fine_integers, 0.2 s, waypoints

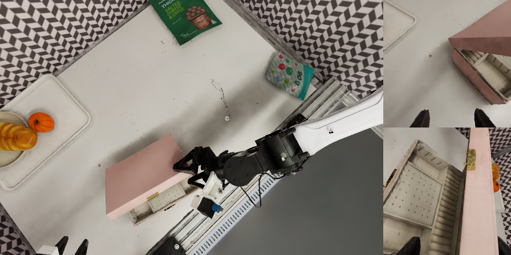R 150 36 188, 45 74 -50, 74 0 67, 63. L 208 346 196, 50 -60 -62, -76 -64 0, 43. Camera 155 17 752, 13 -13 -98, -67 -74 1
14980,3649,18780,-15317,-21693,-15368,6287,20809,34596,19563,23023,-10690,11095,4318

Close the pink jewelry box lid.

14278,3512,17107,-14696,-23824,-16527,6176,20809,34596,19564,23034,-10674,11098,4390
